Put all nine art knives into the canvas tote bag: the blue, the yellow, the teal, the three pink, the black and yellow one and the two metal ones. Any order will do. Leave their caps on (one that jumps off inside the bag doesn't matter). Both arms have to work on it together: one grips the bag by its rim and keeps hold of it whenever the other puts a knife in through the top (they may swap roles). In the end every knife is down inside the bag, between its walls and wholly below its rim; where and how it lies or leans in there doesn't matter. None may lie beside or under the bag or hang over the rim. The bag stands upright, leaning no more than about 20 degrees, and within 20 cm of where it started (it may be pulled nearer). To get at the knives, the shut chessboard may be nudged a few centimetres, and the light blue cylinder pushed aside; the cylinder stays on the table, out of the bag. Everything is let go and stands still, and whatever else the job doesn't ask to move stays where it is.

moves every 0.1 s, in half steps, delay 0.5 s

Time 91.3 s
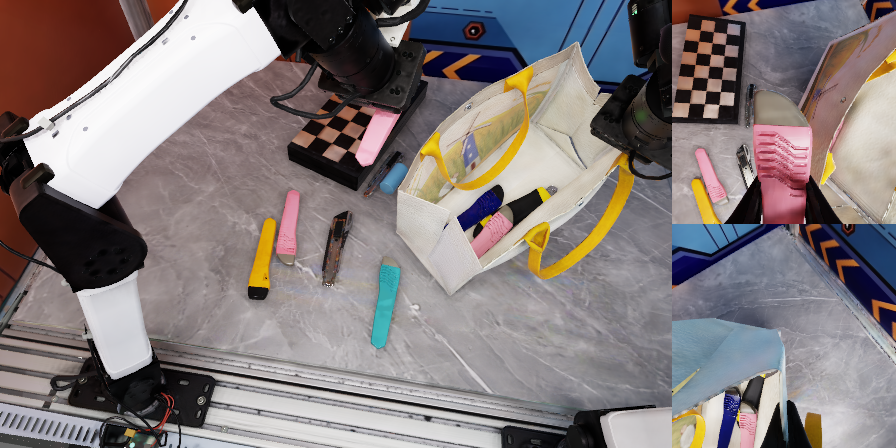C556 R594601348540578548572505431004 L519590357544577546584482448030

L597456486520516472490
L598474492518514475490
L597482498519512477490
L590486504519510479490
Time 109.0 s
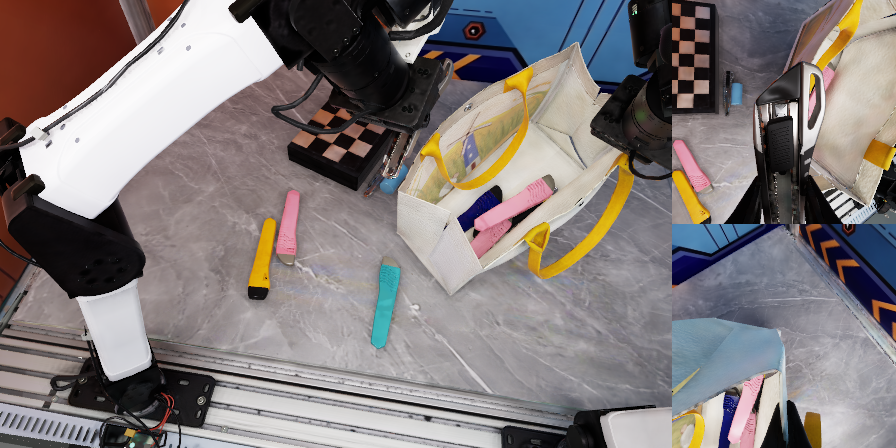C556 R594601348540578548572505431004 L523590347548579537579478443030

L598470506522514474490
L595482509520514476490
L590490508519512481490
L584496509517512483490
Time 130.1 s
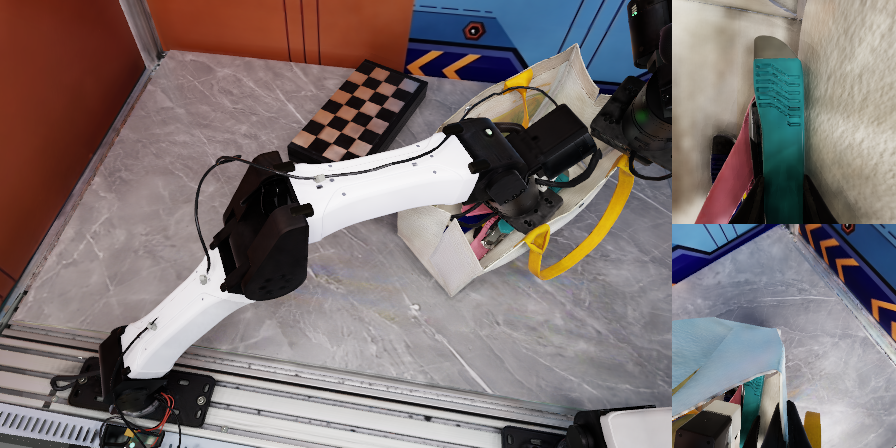C556 R594601348540578547572505431004 L571639350551578536561496421027

L500500500500500500518
L505500491
L504500489
L504500489
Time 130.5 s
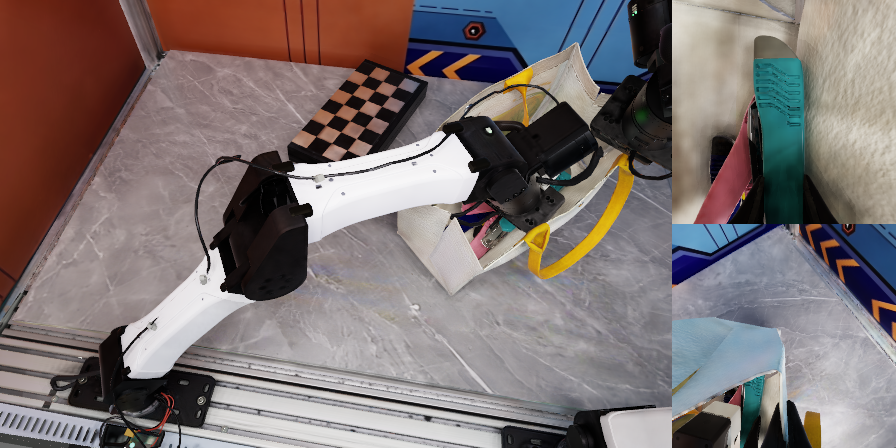C556 R594601348540578548572505431004 L572638350552577536561496421027

L499480494499500496500
L495460497501500494500
L488424500502498489500
L478388504506496485500
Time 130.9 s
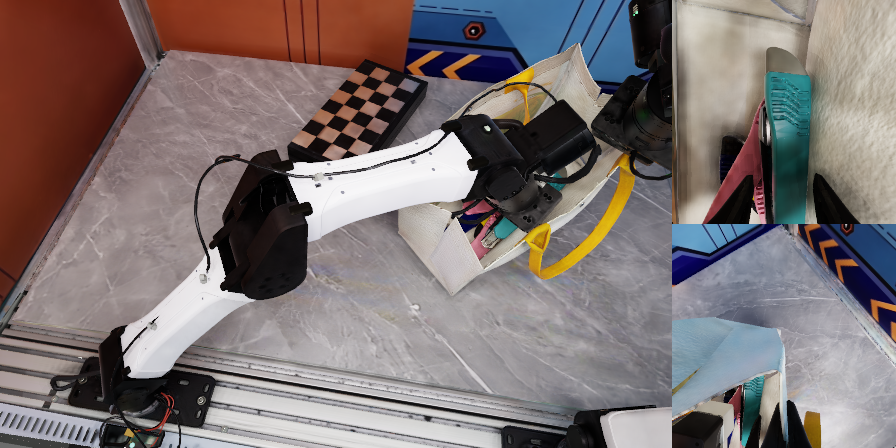C556 R594601348541578548572505431004 L571638352551577538563497422044

L468352501507494481500
L454328501511492480500
L456360505510492484500
R497502496 L444378493507490491500
R499502496 L434398482504490499500
R499502496 L412404472501488506500
R499502496 L395394466501486506500
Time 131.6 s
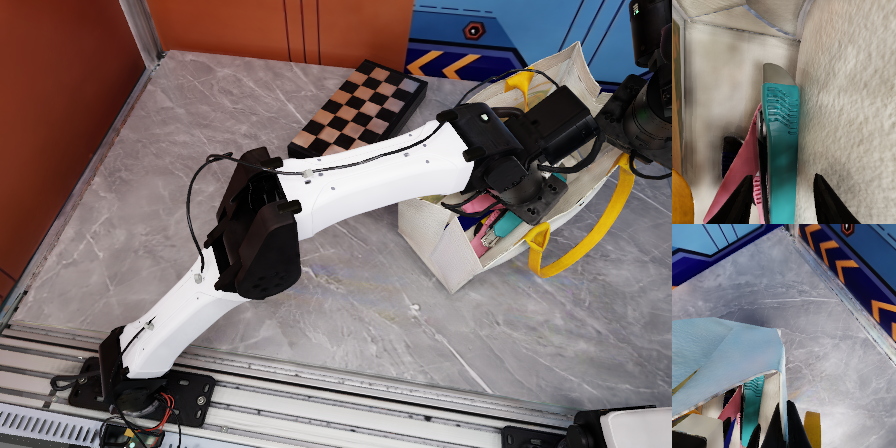C556 R594601348541578548572506431004 L571629351555574538562494421045

R499502496 L381398479501484506500
R499502496 L375410494501482508500
R499502496 L384440507498480512500
R499502496 L385472517495478517500
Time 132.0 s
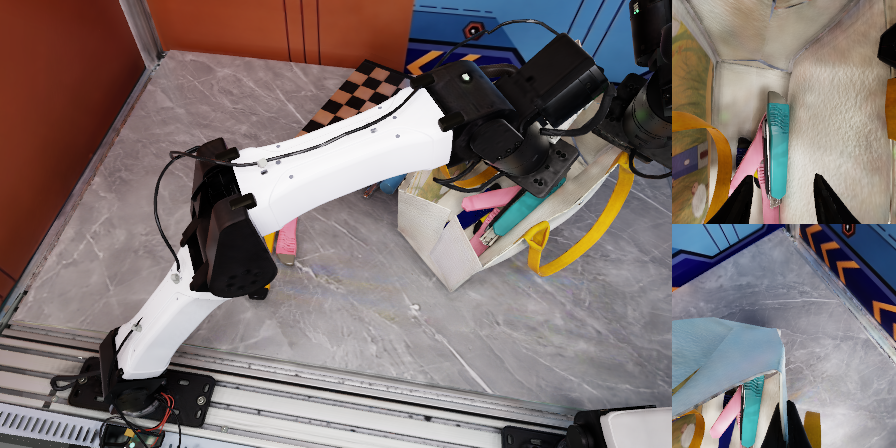C556 R594600348540578549572506431004 L567612348560569540561492421045

L381488528493476519500
L378484532495474517500
L372480533494474515500
L371484531494472515500
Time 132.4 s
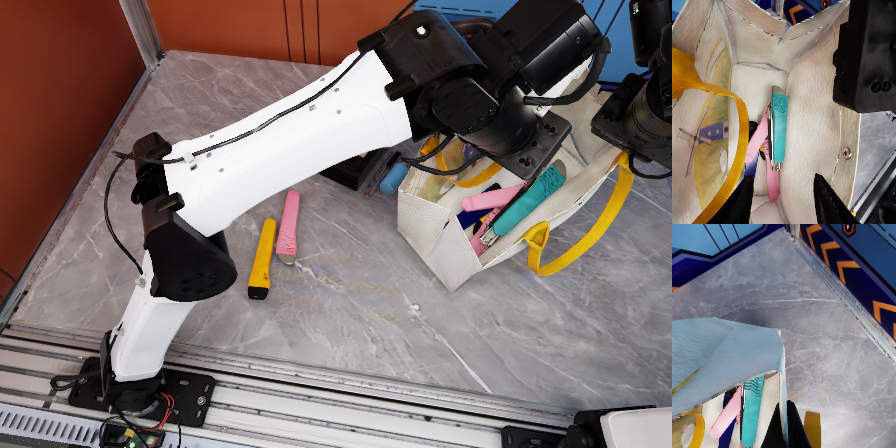C556 R594601348540578549572506431004 L557597342562568540562490422045

L375496530492474515500
L378514532491472518500
L380526532490472516500
L387530529490472516500
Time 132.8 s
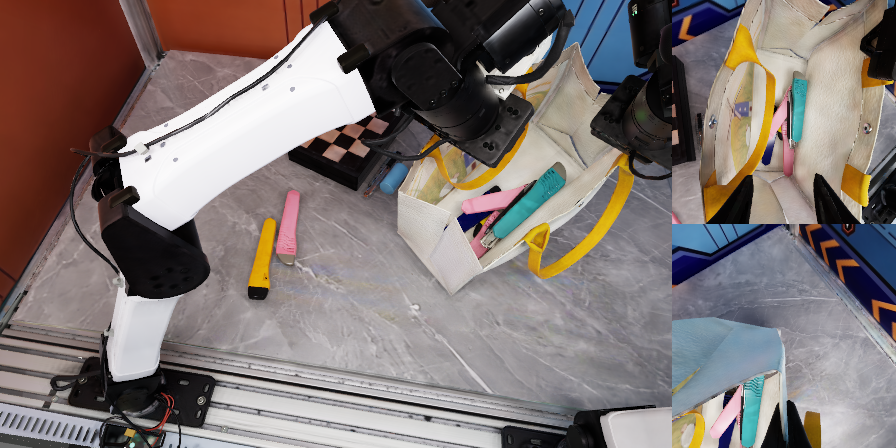C556 R594601348540578548572505431004 L543593344555573541567491427045

L393536528490472514500
L403540528491472510500
L407546527491472510500
L417552528491474508500
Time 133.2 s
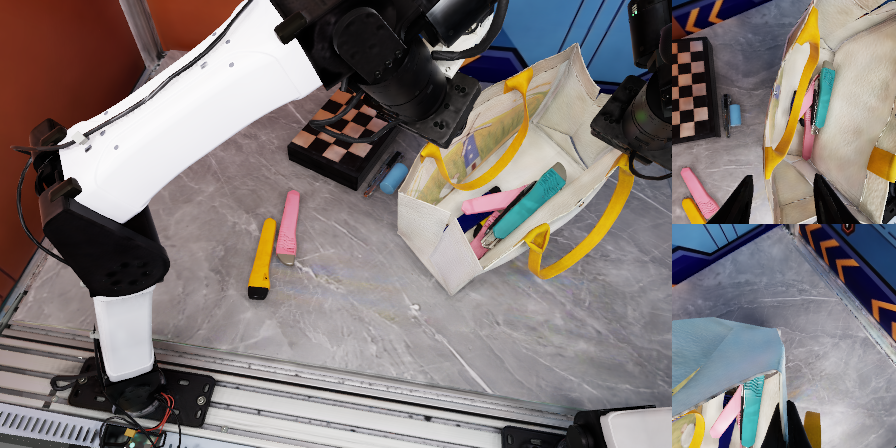C556 R594601348540578548572505431004 L529592348547577543575491434045

L426554530493474507500
L428560530493474507500
L432562529495474507500
L434564529495474505500
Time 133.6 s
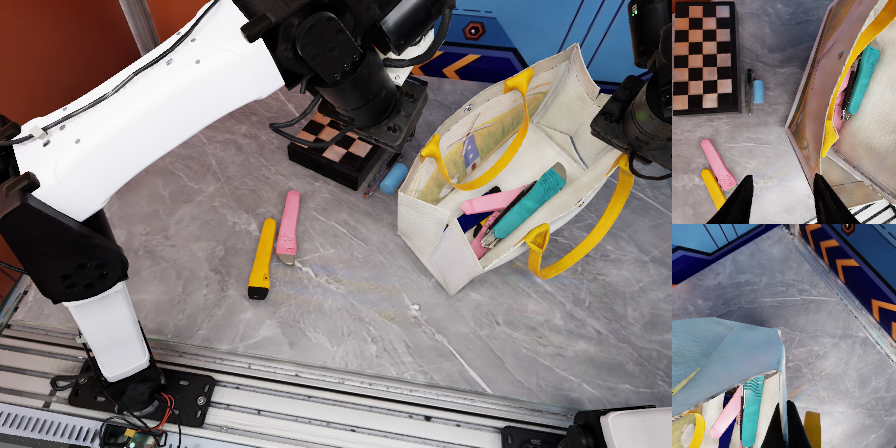C556 R594601348540578548572505431004 L515599351537583543582493443045

L435562527495474505500
L447542523498478502500
L449542522499480504500
L445548523499478504500
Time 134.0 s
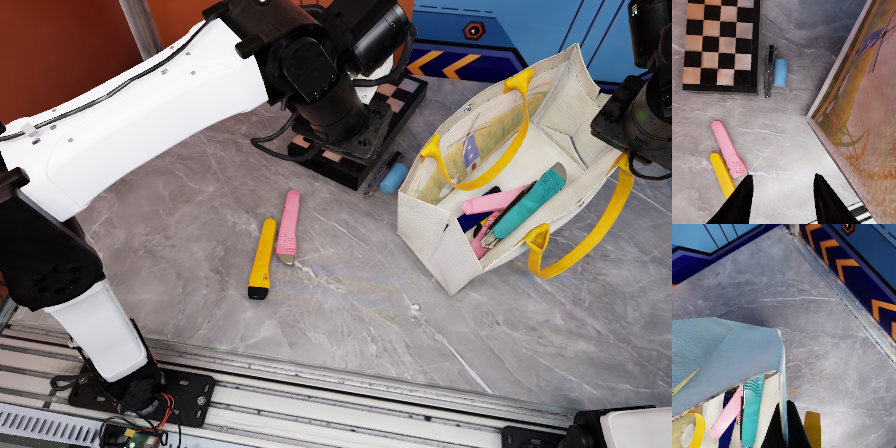C556 R594601348540578548572505431004 L506610354528587540588494452045

L437562524495476507500
L442548520495478507500
L446550519495478507500
L447556521495478507500
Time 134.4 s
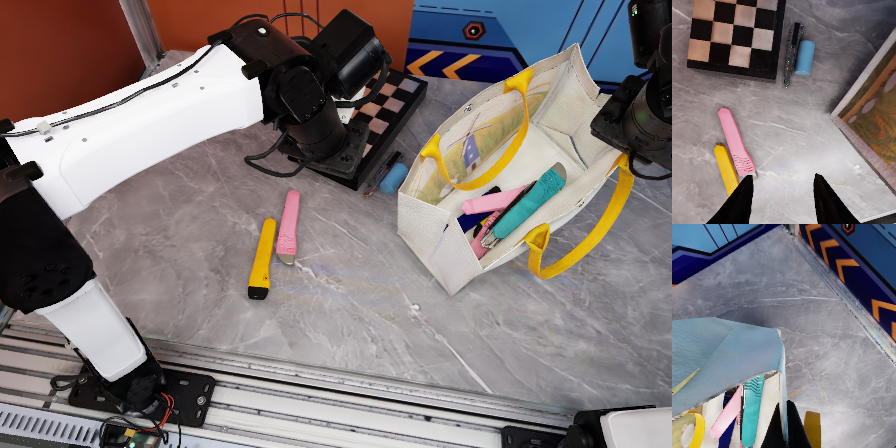C556 R594601348540578548572505431004 L500622357522590538592494460045

L438578520491476510500
L444564517493480509500
L446568517491480510500
L450570518491480510500
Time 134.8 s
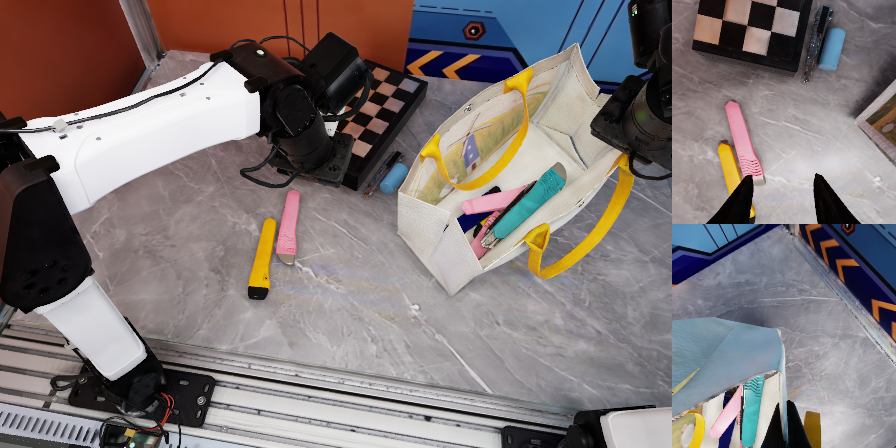C556 R594601348540578548572505431004 L494631360518591537594495467045

L446574517490478512500
L447570513490480512500
L455552507492484511500
L458542505493484509500
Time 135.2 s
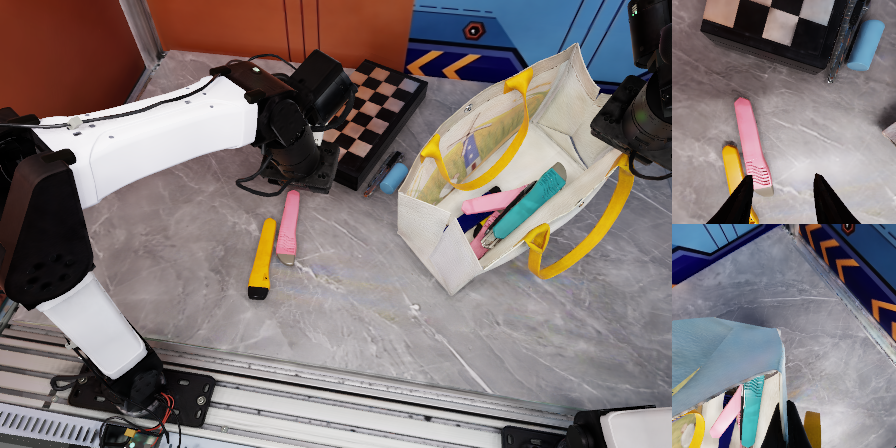C556 R594601348540578548572505431004 L489639363514593535597495475045

L458540503494486511500
L458542501492486511500
L457540499492486511500
L457536497492488511500
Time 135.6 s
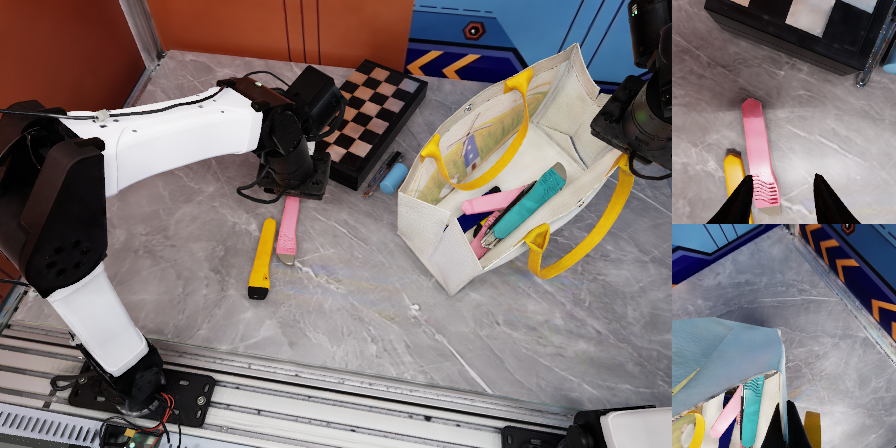C556 R594601348540578548572505431004 L486648365510594532598496481045

L457534497492488511500
L457534497492488511500
L457536495492488511500
L460530492492488511500
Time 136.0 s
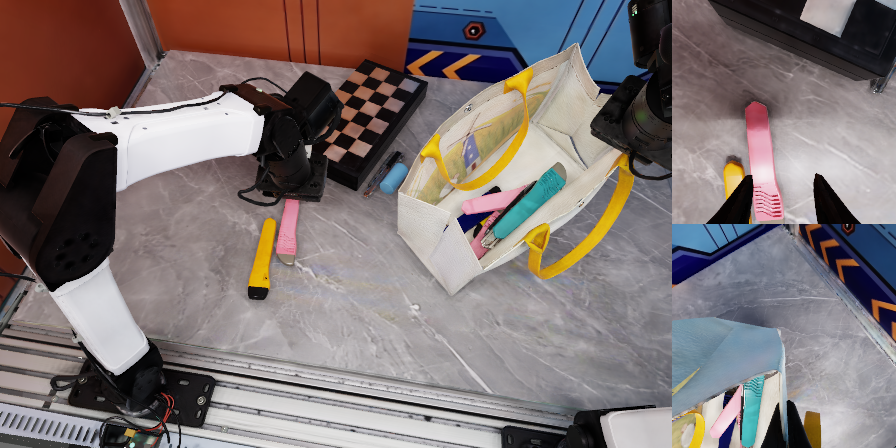C556 R594601348540578548572505431004 L485651367509594532599496484045

L462524490492490511500
L464520492494492511500
L464518490494492511500
L464518490494492511500
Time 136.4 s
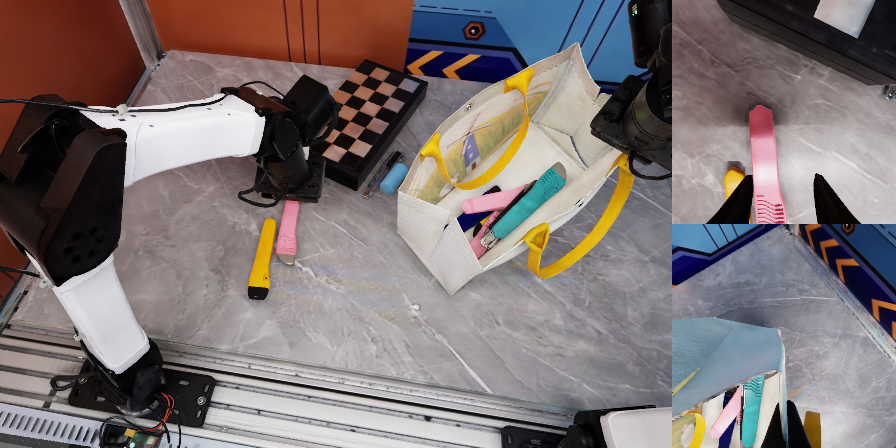C556 R594601348540578548572505431004 L483654368508595531599496487045

L464518490494492511500
L468516491494492511500
L474510492495494509500
L483506495497496509500
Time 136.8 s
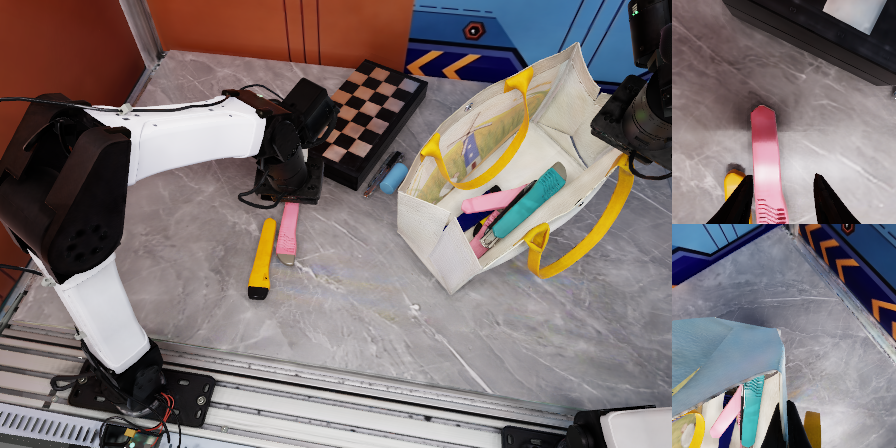C556 R594601348540578548572505431004 L483656368508595531599496488045

L489504496
L494502499
hold
hold
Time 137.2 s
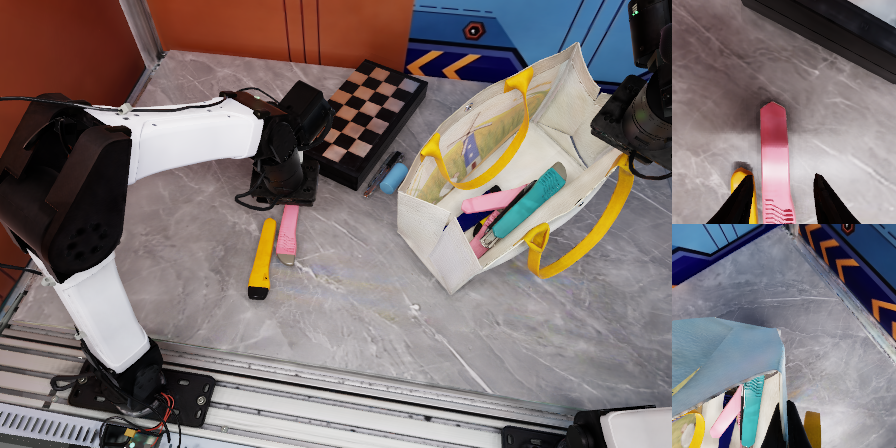C556 R594601348540578548572505431004 L481657368506595529599497490045

hold
hold
L502516502
L503528504
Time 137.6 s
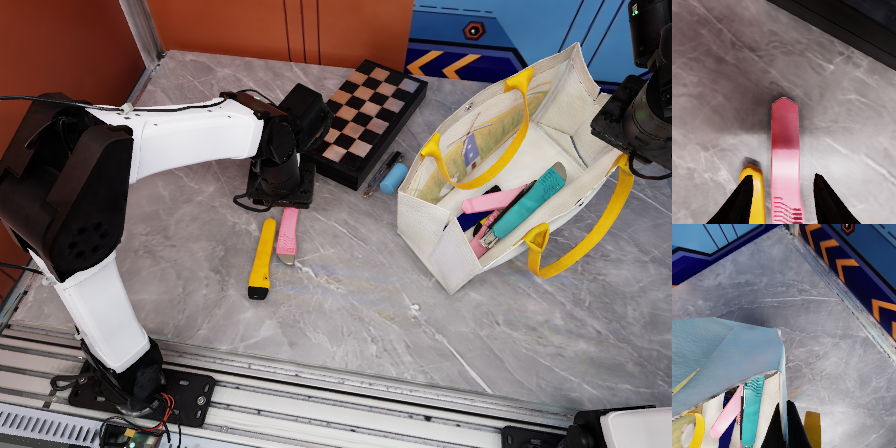C556 R594601348540578548572505431004 L478658367502596528600501492045

L505536505
L508524509
L508516515505500495500
L511510516507500495500
L508514515505500495500
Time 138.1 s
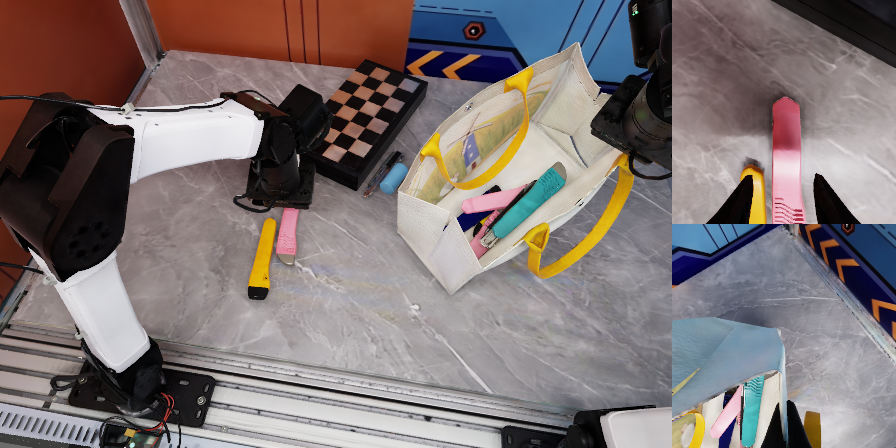C556 R594601348540578548572505431004 L478659367501596528600501492045

L506516513
L506516513
L506516513
L506512513
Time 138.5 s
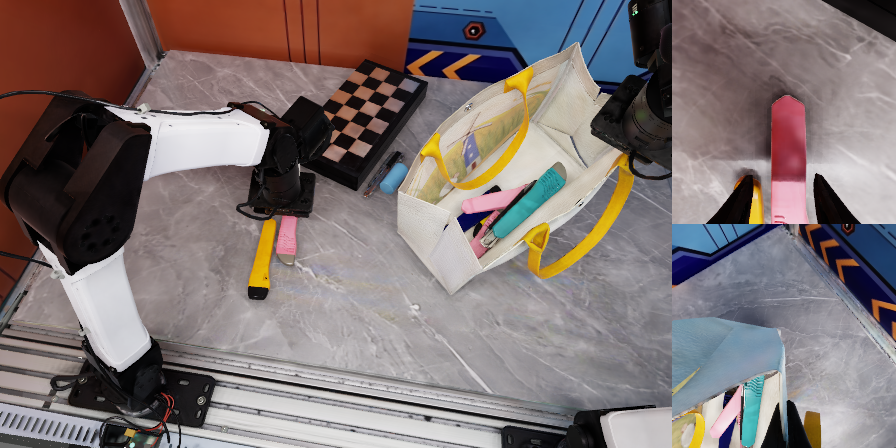C556 R594601348540578548572505431004 L478664366500596527600502492045

L506506511
L506502509
L506498509
L505500507
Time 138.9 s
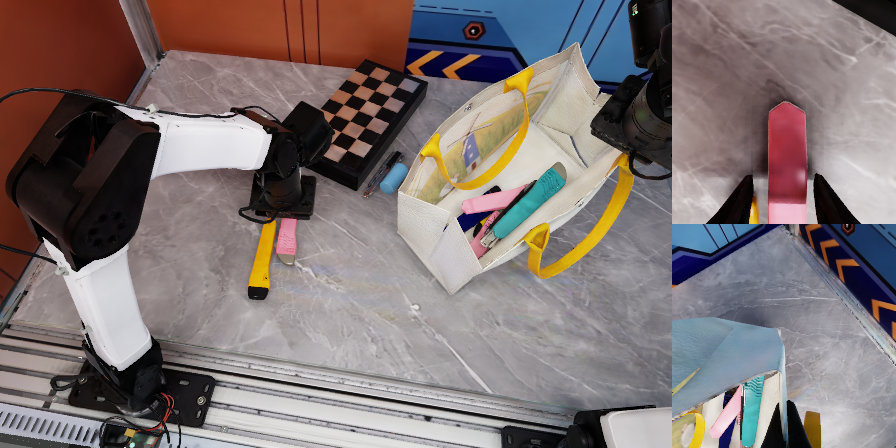C556 R594601348540578548572505431004 L478667367500596527600502492045

L503500506
L503500504
hold
hold
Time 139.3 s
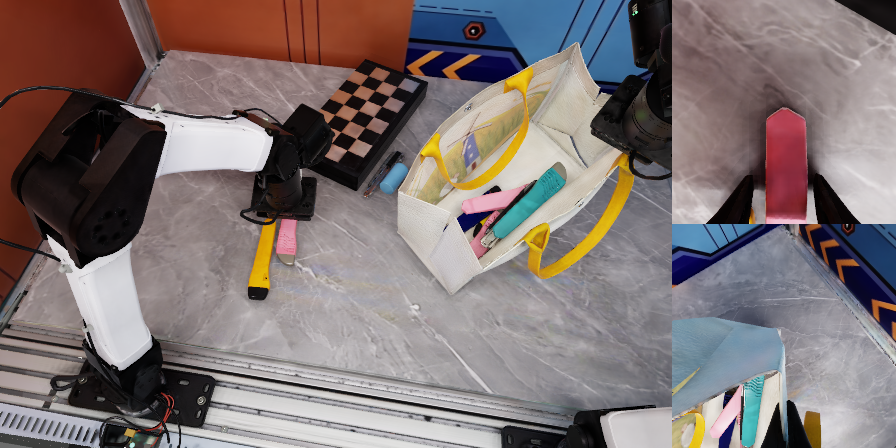C556 R594601348540578548572505431004 L478668368501596527600501492045

L502500500500502500460
L502500498498502500460
L500500498500500500475
L502500498498500500474
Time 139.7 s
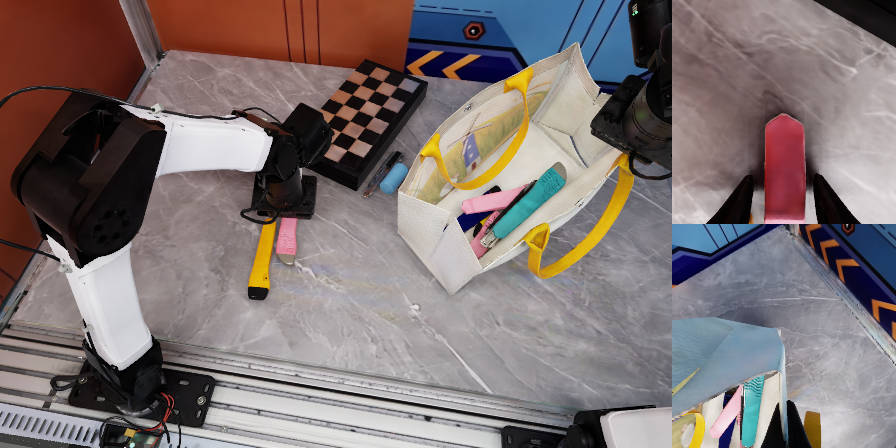C556 R594601348540578548572505431004 L479668369502596529600501493045

L500500498498500500474
L502474498
L502448498
L515404493503506495490
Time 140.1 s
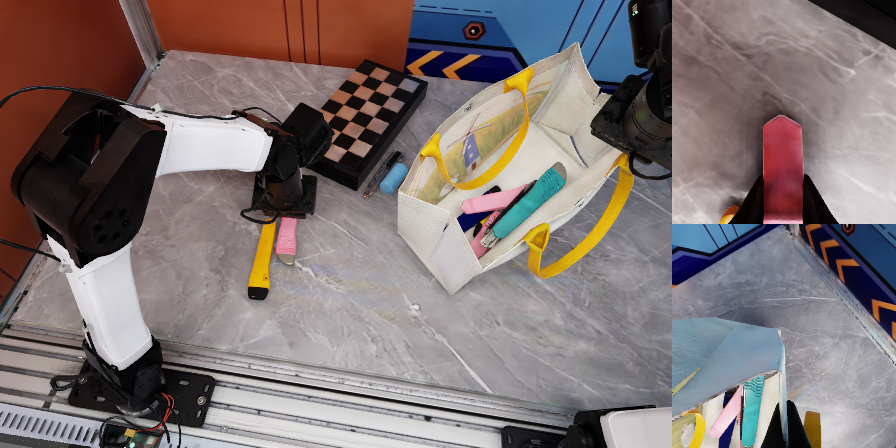C556 R594601348540578548572505431004 L479668369502596529600501492027

L531366493511510490490
L548340484518518485490
L559330476519522483490
L565338465519526483490
L563348461516526483490
L562354459516526483490
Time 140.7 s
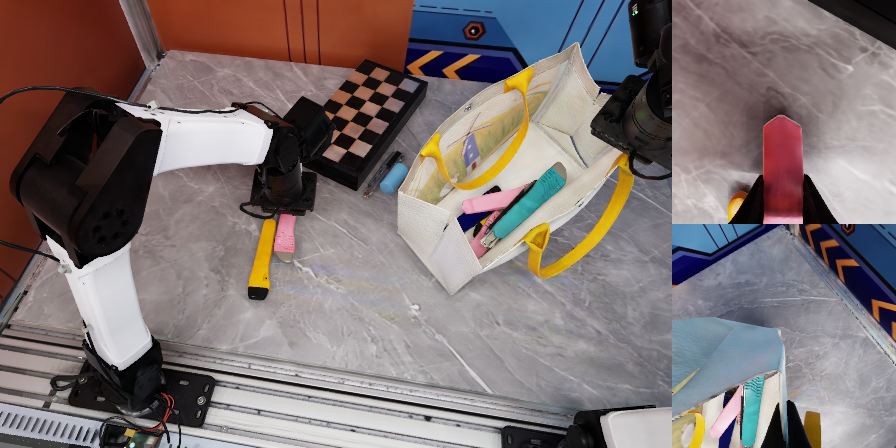C556 R594601348540578548572505431004 L478663368501596527600502492027

L563352461517526481490
L567348461519526481490
L566346459519526479490
L566348459519526479490
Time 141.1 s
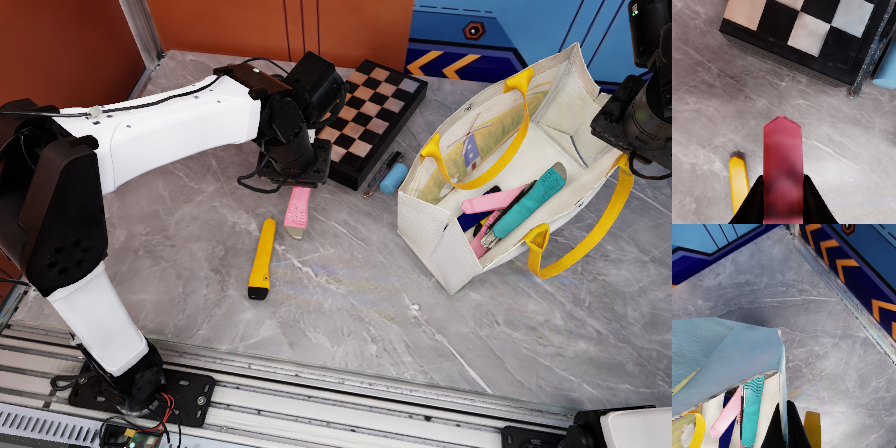C556 R594601348540578548572505431004 L488641367512593536598495481027

L565358461517526479490
L569376462515524481490
L573392466515524481490
L584408466513526482490
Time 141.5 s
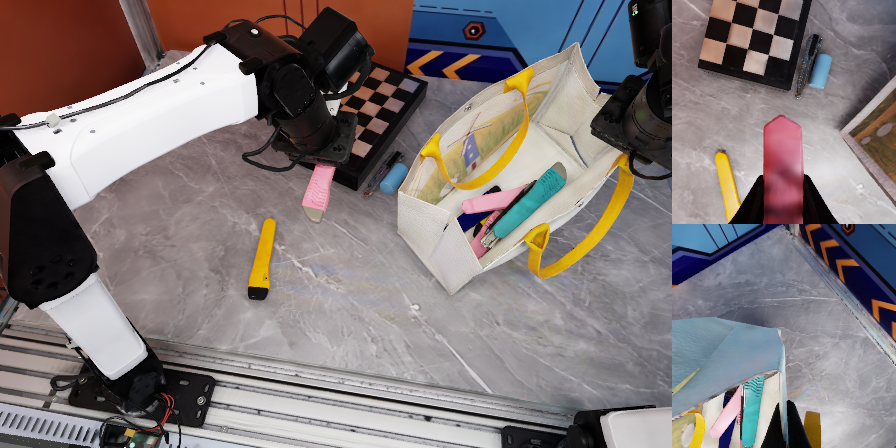C556 R594601348540578548572505431004 L497624363522589540595490470027

L588410465515526479490
L589416471517524479490
L587426474517520477490
L578438479515518479490
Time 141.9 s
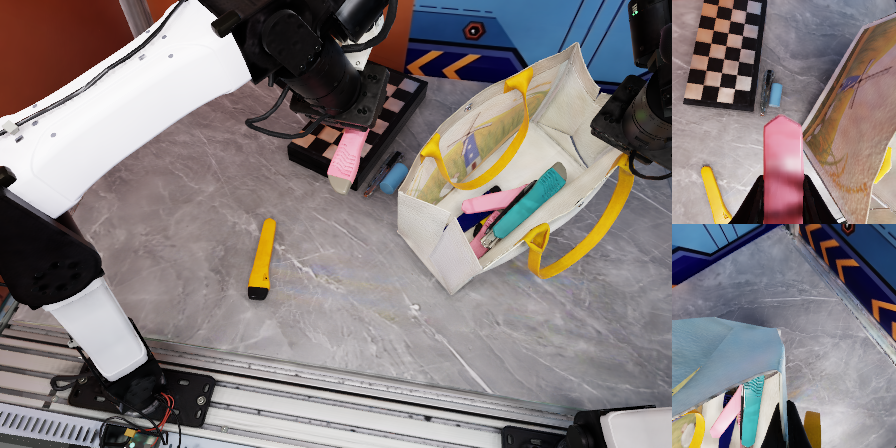C556 R594601348540578548572505431004 L510599359539580546588483455027

L582450483517516479490
L591452485519516477490
L593454487518516475490
L596462492519514477490
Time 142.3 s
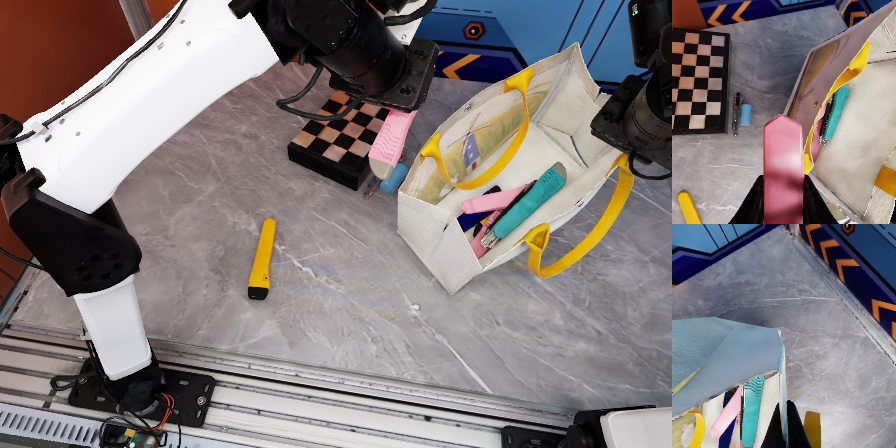C556 R594601348540578548572505431004 L522589355550574546581480445027

L597472498519514477490
L591476499519512479490
L589492498517512481490
L585498498517512483490
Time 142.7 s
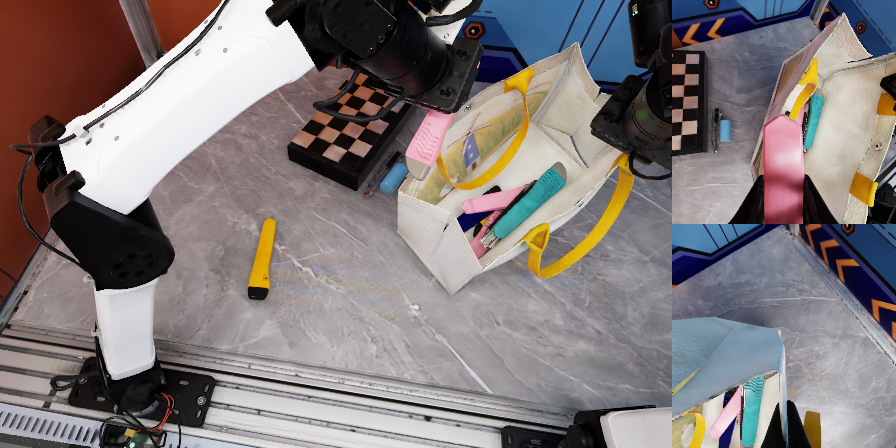C556 R594601348540578548572505431004 L533586353557569544575478437027

L579498499518510485490
L572518496515510490490
L566536495513508494490
L558538493512508496490
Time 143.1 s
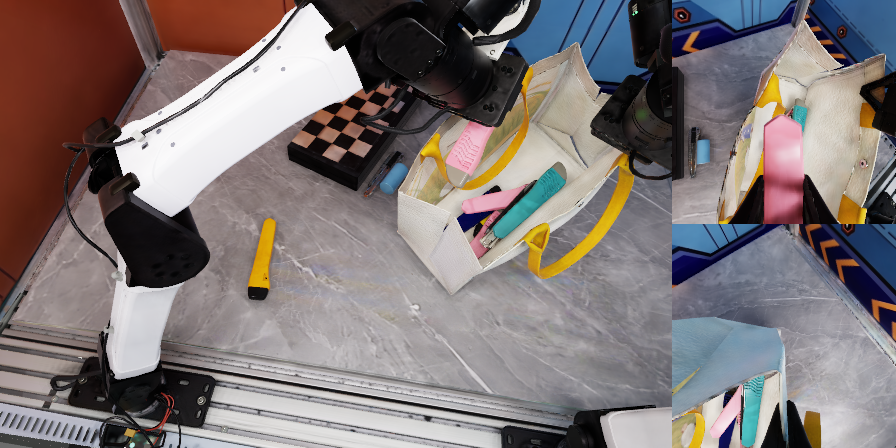C556 R594601348540578548572505431004 L546589352563565543569478431027

L554542495512508496490
L552544498512508496490
L546540499512508496490
L549544502512508496490
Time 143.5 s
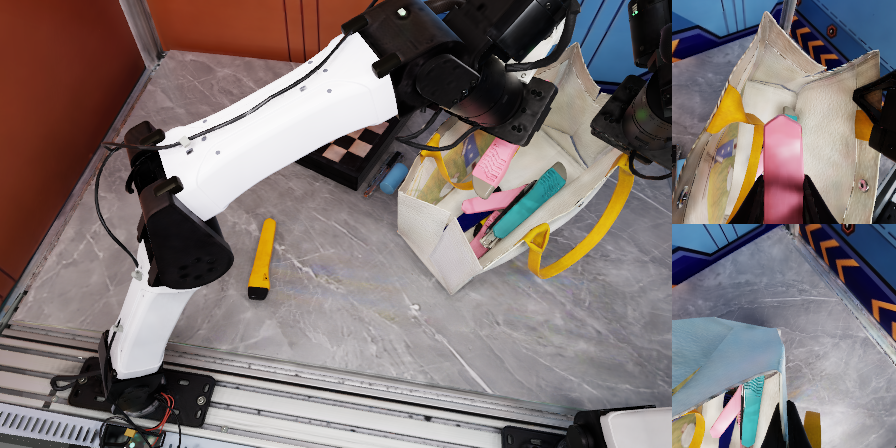C556 R594601348540578548572505431004 L557594352566563542565480427027

L552546506513508494490
L550540506513508494490
L548538508513508494490
L548528508513508492490
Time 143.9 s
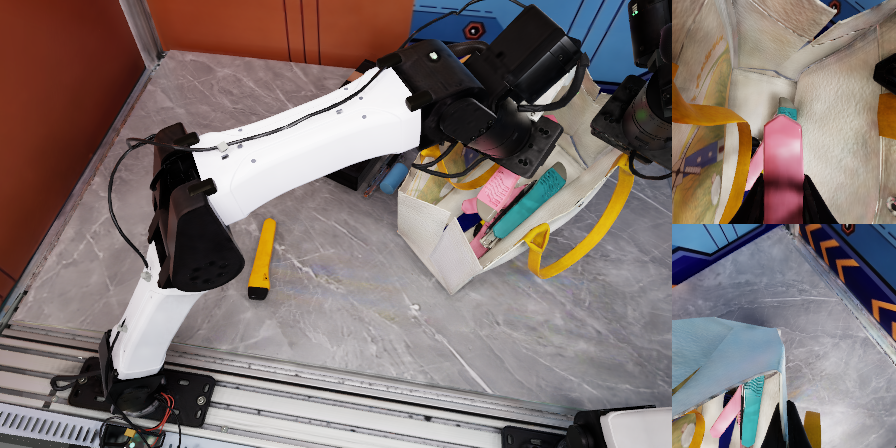C556 R594601348540578548572505431004 L563608351564566540563485424027

L544520509513508490490
L540514508511506490490
L533504505511504490490
L531498503509504490490
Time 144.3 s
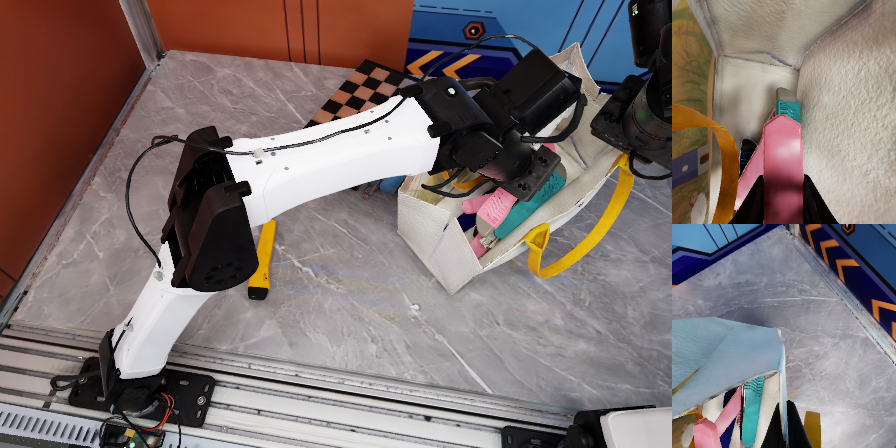C556 R594601348540578548572505431004 L567620352562568539561489421027

L529496503509504490490
L529496503509504490490
L527498504507502491490
L527496504507502491490
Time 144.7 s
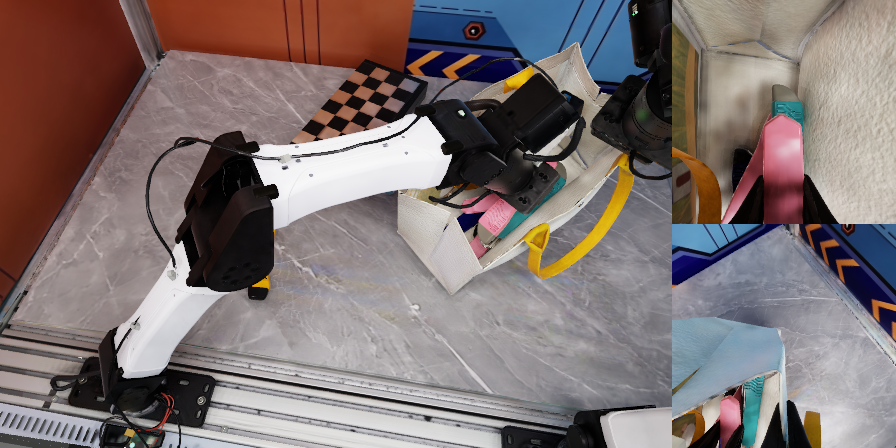C556 R594601348540578548572505431004 L570628354562568538558492419027

L527494504507502491490
L527492504507504491490
L525486502507502491490
L524484500506502489490
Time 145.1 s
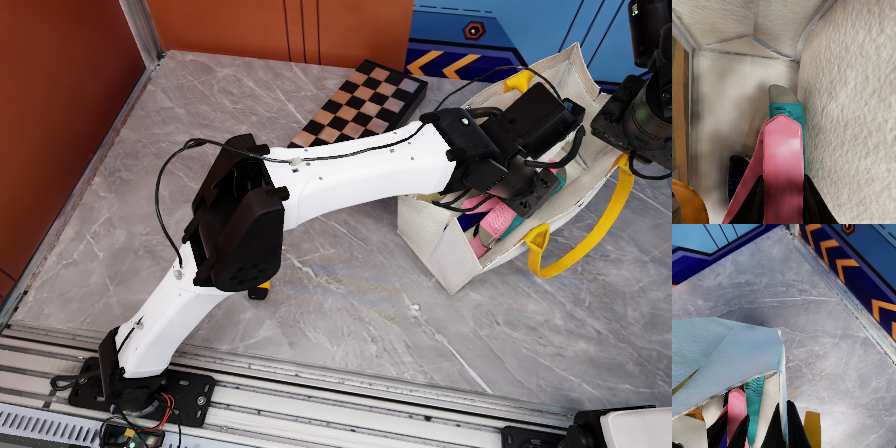C556 R594601348540578548572505431004 L572631355562568538557494418027

L524484500506502489490
L524484500506502489490
L524484500506502489490
L524484500506502489490
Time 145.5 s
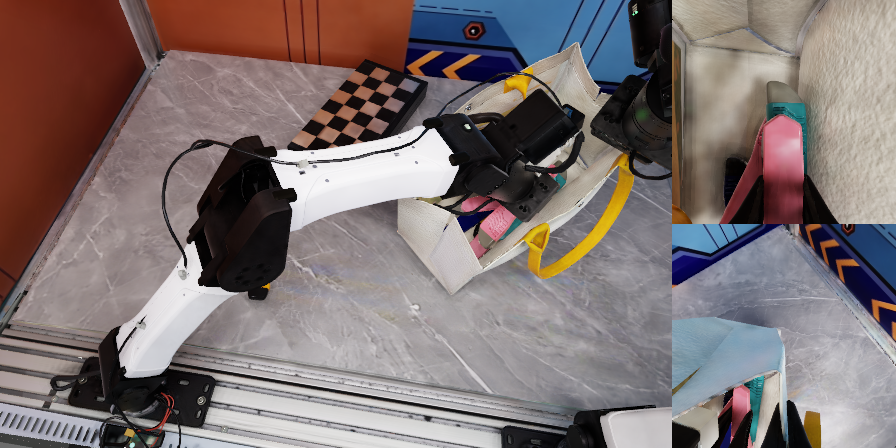C556 R594601348540578548572505431004 L573633355562568538557494418027

L518486501505500491490
L512486500503500493490
L510486500503500495490
L510488498
L508490499
L504494499
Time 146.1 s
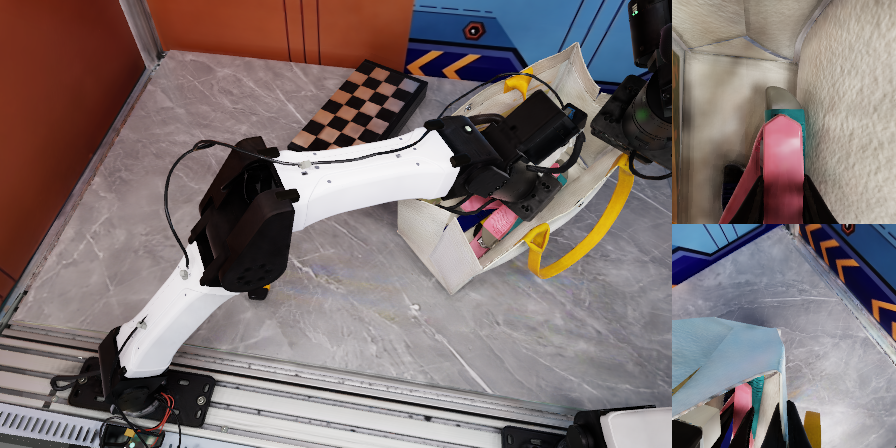C556 R594601348540578548572505431004 L574633355564567539556495417027

hold
hold
hold
hold
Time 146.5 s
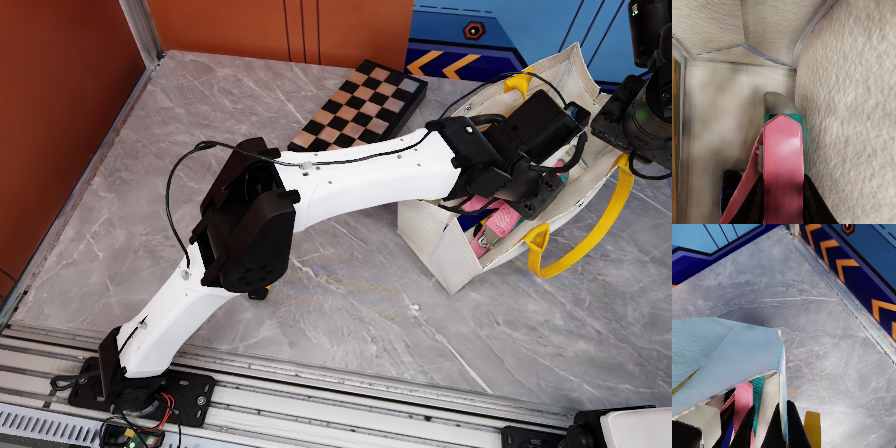C556 R594601348540578548572505431004 L575632356565565540556495417027

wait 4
L496502499
L496502499
L496500499500500500522
L498500500500500500522
L498500498500500500520
hold
hold
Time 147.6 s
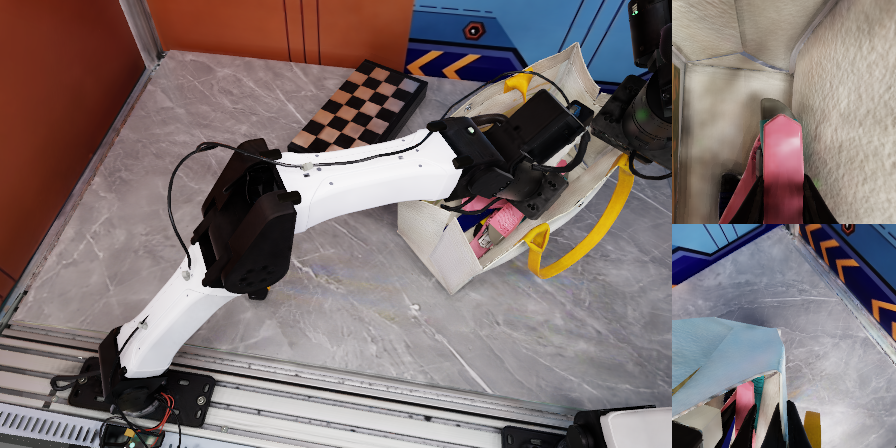C556 R594601348540578548572505431004 L576631355566564540556495417027

hold
L489482496498500500500
L482464491496498501500
L467430483494496501500
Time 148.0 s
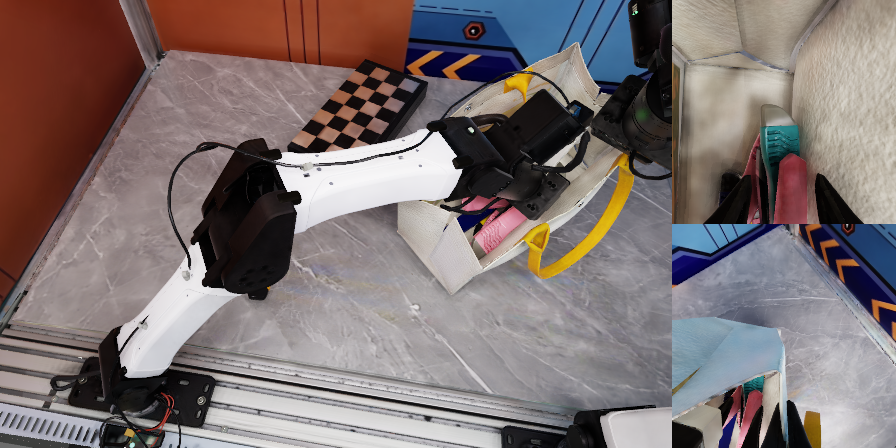C556 R594601348540578548572505431004 L576631355565564540556495417047

L456396477492492499500
L445358471491492495500
L458368476497494492500
L451374472495492495500
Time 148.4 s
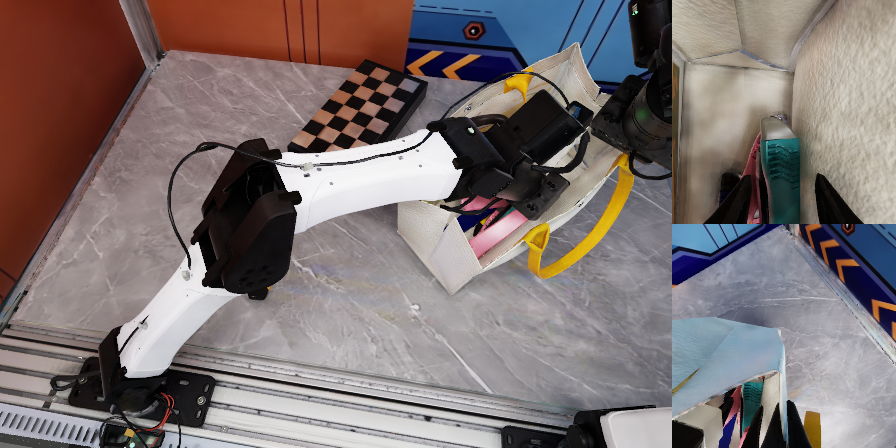C556 R594601348540578548572505431004 L576632355565565540556495417047

L440394465492492499500
L426402457489490506500
L413408451491492506500
L407408450493492505500
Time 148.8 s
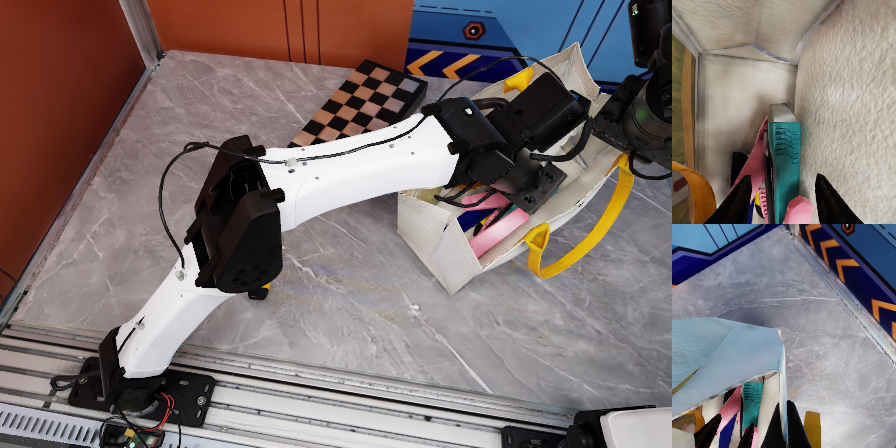C556 R594601348540578548572505431004 L571624353562568539558493419047

L412426456493492505500
L412448458493492507500
L410474458494492511500
L412488460492492513500
